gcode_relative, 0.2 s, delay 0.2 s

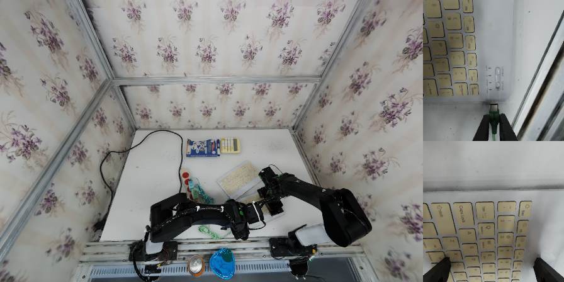R 188 -232 20, -1 0 -100, -95 -31 1, 90. L 80 -71 32, 6 -19 -98, -95 -32 0, 9. Camera -131 71 892, 65 -3 -76, -3 -100 1

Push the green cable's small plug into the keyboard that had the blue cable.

T2 G91 G1 X5.8 Y-13.9 Z4.2 A-3.0 B-0.8 C0.1 S0.0
